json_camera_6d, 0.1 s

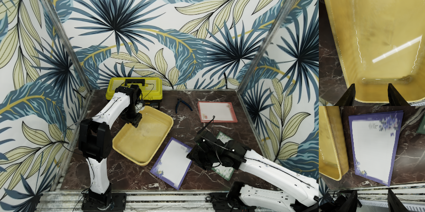R 152 248 733, -40 39 83, 77 63 7, 46. L -149 100 874, -1 64 77, 86 40 -32, 47. Camera 883, 1 -62 -78
{"right": {"position": [0.152, 0.248, 0.733], "rotation": [0.498, -0.672, 0.548, 0.771, 0.632, 0.074], "gripper": 0.046}, "left": {"position": [-0.149, 0.100, 0.874], "rotation": [0.508, -0.655, 0.559, 0.861, 0.397, -0.318], "gripper": 0.047}}

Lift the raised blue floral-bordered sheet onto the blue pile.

{"right": {"position": [0.151, 0.246, 0.732], "rotation": [0.499, -0.670, 0.549, 0.767, 0.637, 0.081], "gripper": 0.047}, "left": {"position": [-0.149, 0.100, 0.874], "rotation": [0.508, -0.656, 0.558, 0.861, 0.397, -0.317], "gripper": 0.047}}
